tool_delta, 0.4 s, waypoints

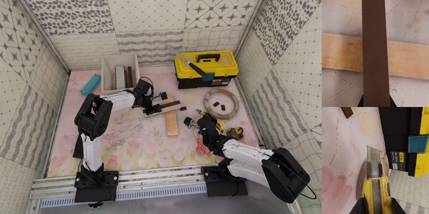R 241 821 438, 15 45 88, 18 -89 43, 33. L -9 866 516, 63 77 14, 22 0 -98, 22. Camera 920, 0 85 52, 100 0 0

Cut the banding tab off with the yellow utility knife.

R467464491535506530467 L502499500500501501478
